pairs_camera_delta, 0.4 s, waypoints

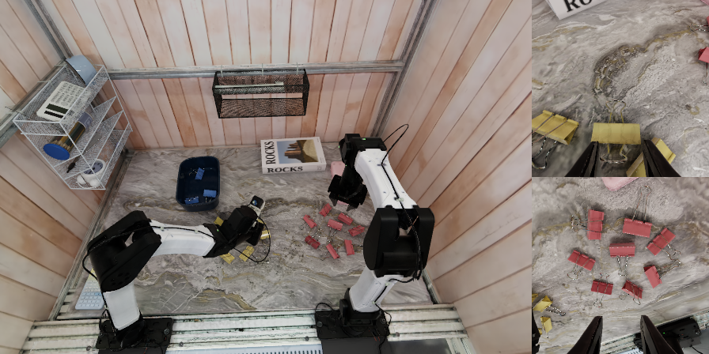R 238 88 816, 0 64 77, 89 35 -30, 34. L -31 163 914, 40 -8 91, 85 40 -34, 38. Camera 857, -2 -64 -77

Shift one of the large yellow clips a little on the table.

R: position x=+0 y=+0 z=+0 rotation rx=+0.0 ry=-0.1 rz=-0.1 grip=-1 | L: position x=-1 y=-2 z=+2 rotation rx=+0.0 ry=+0.3 rz=+0.3 grip=-8
